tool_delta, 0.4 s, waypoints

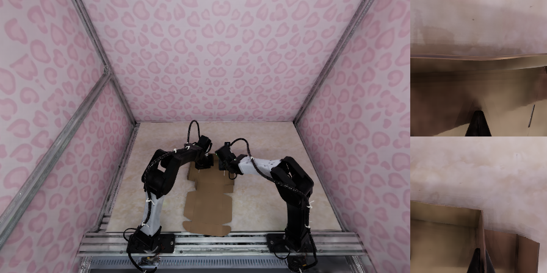R 124 852 507, -1 81 58, 100 -1 4, 3. L 27 876 496, 37 92 16, 93 -37 -4, 0. Camera 892, 0 77 63, 100 0 0

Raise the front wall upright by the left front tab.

R500499504500501502497 L496493505503499500500
